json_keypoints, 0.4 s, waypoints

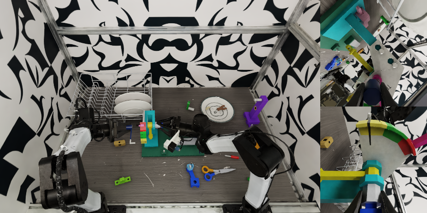R 328 63 192, 21 98 0, 2 0 100, 26. L 323 207 179, 34 -89 -32, 73 3 69, 21. Camera -125 73 887, 63 -2 -78, -1 -100 1
{"right": {"points": [302.1, -54.2, 192.2, 327.1, 63.1, 169.3, 328.1, 63.0, 214.8]}, "left": {"points": [282.6, 313.5, 217.1, 338.1, 207.8, 193.5, 308.0, 206.4, 165.0]}}

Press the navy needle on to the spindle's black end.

{"right": {"points": [302.1, -54.2, 192.2, 327.3, 63.1, 176.5, 328.0, 63.0, 207.6]}, "left": {"points": [282.9, 301.5, 226.4, 332.5, 193.9, 202.7, 312.9, 192.8, 183.2]}}
